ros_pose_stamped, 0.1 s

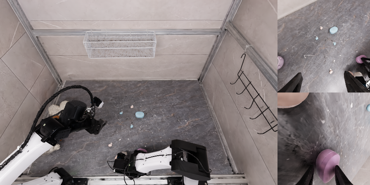R 142 -71 28, 60 -14 -79, 77 -18 62, 36. L 243 135 255, 57 -40 -72, -58 -82 0, 75. Camera -122 -53 891, 64 -1 -77, -1 -100 0
right_pose: {position: {x: 0.1415, y: -0.0708, z: 0.0283}, orientation: {x: 0.740, y: 0.588, z: 0.201, w: 0.256}}
right_gripper: {position: 0.0364}
left_pose: {position: {x: 0.2434, y: 0.1346, z: 0.2549}, orientation: {x: 0.884, y: -0.282, z: 0.357, w: 0.111}}
left_gripper: {position: 0.0749}

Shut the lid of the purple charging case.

right_pose: {position: {x: 0.1388, y: -0.0729, z: 0.0266}, orientation: {x: 0.742, y: 0.590, z: 0.195, w: 0.250}}
right_gripper: {position: 0.0439}
left_pose: {position: {x: 0.2433, y: 0.1345, z: 0.2550}, orientation: {x: 0.884, y: -0.282, z: 0.356, w: 0.111}}
left_gripper: {position: 0.0757}
